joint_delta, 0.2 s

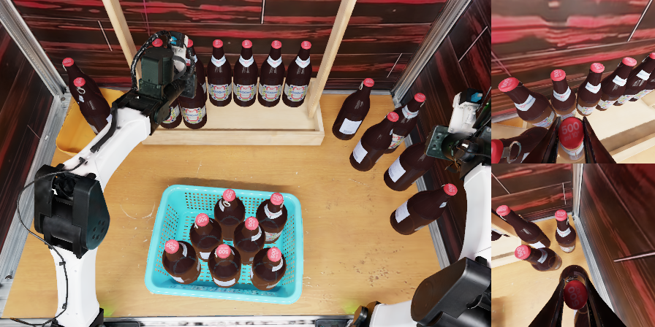R joints -28 89 82 -38 -9 -9, 398 -483 253, 68 -18 -71, -25 -97 0, 29. L joints -18 125 109 -7 -2 -2, 617 112 238, 88 -23 -41, -26 -97 0, 31. Camera -7 -12 867, 48 -4 -88, -1 -100 3

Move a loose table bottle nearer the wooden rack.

R535473488490559555471 L500500496504500500526
